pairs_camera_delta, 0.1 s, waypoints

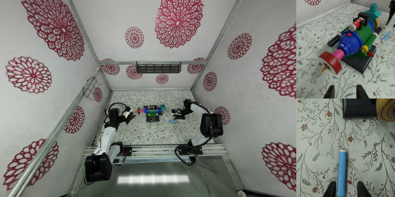R 271 191 878, -58 53 62, -1 -77 64, 27. L -137 150 792, 71 -17 68, 63 59 -51, 28. Camera 878, 0 -65 -76

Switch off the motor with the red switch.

R: position x=+0 y=+0 z=+1 rotation rx=+0.2 ry=+0.0 rz=+0.3 grip=+1 | L: position x=+6 y=-5 z=-7 rotation rx=+1.9 ry=+2.2 rz=+0.7 grip=-1
